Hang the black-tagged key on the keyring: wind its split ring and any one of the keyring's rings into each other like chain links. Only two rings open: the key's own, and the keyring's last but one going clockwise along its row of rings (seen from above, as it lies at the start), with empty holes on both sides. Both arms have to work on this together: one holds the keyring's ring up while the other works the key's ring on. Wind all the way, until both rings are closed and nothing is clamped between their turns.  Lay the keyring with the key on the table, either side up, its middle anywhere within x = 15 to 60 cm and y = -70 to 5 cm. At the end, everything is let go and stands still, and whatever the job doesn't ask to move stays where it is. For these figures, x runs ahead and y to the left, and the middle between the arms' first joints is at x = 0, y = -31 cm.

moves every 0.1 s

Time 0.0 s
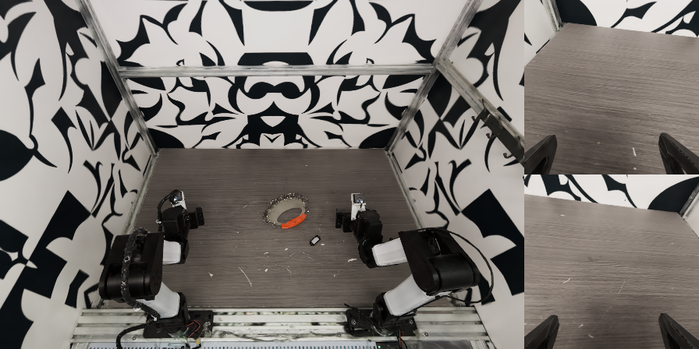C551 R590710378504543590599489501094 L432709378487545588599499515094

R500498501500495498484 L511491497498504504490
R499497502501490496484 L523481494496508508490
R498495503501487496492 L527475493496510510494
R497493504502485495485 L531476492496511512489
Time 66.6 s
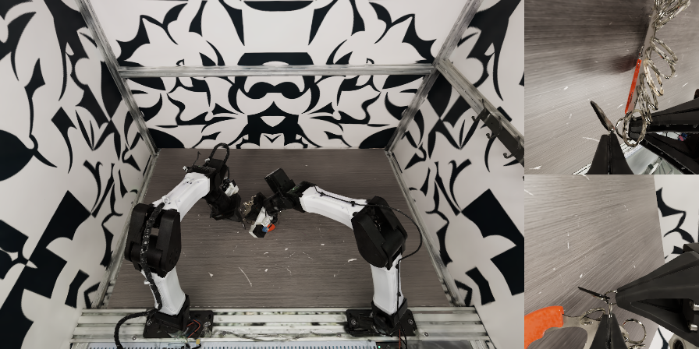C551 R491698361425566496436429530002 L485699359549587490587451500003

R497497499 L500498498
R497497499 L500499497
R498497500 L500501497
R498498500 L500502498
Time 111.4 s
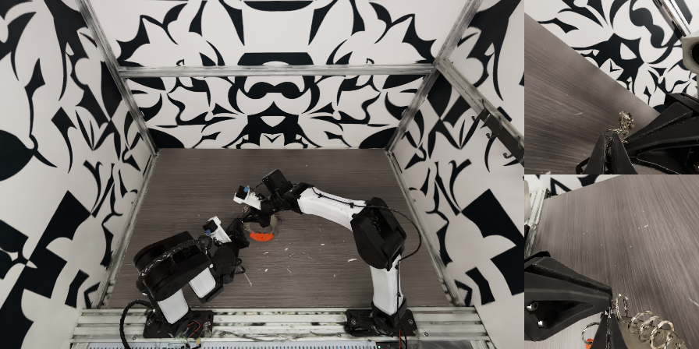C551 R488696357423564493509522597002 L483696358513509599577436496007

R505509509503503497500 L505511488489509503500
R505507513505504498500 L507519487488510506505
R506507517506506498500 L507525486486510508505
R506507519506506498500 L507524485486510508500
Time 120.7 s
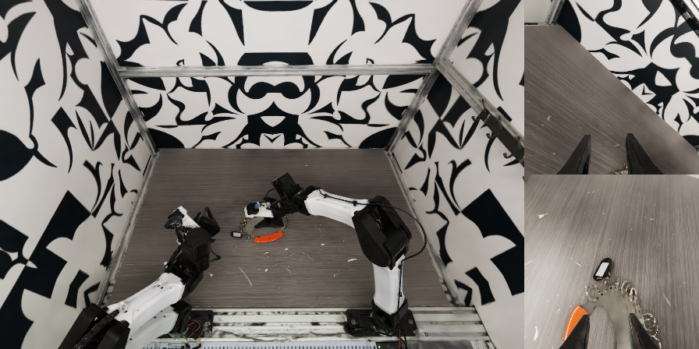C551 R497705360427568496479484597037 L455687361489522597575438523033

R498482499501498504500
R498482500502498504500
R498484500502499504500
R498488500502499503500
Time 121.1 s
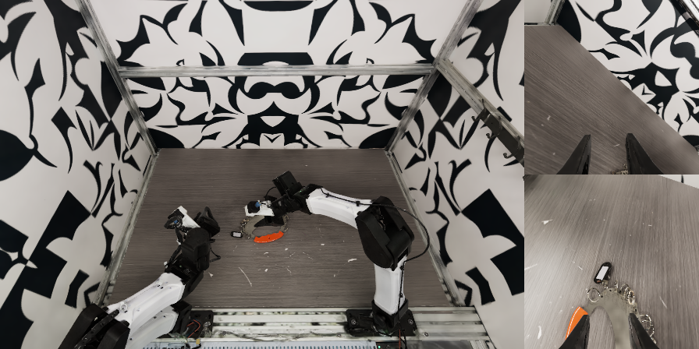C551 R497701360425566495478483596037 L455687361489522597575438523033

R499495500
hold
R500502501
R500502501
R500502501
R500502501
R500502501
R500502501
R500502501
R500502500
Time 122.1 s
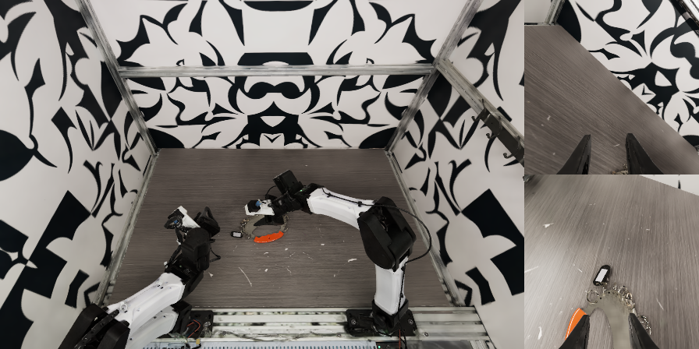C551 R497699360424565495478482596037 L455687361489522597575438523033

R500502500
R500503500
R500503500
R500503500
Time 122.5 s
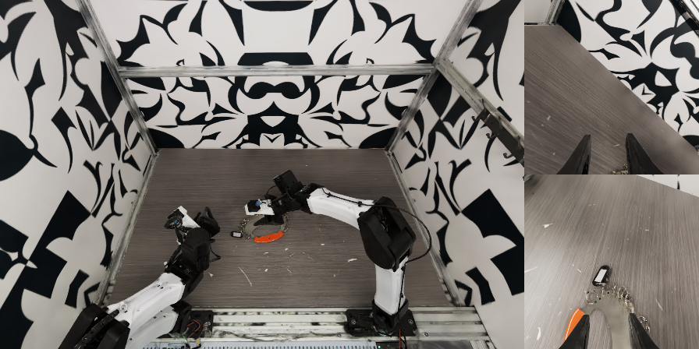C551 R497699360424565496478481596037 L455687361489522597575438523033

R500503500
R501503499
R500503499
R500503500
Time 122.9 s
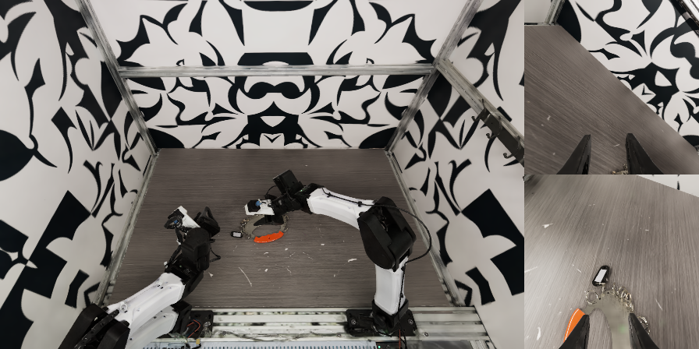C551 R497699360424565496478481596037 L455687361489522597575438523033

R501503499
R501503499
R501502500
R501503499
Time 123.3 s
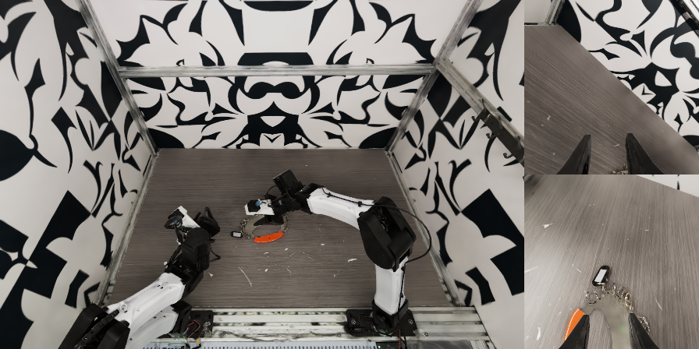C551 R497699360424565496478481596037 L455687361489522597575438523033

R501502500
R501502500
R501503499
R500502499
done
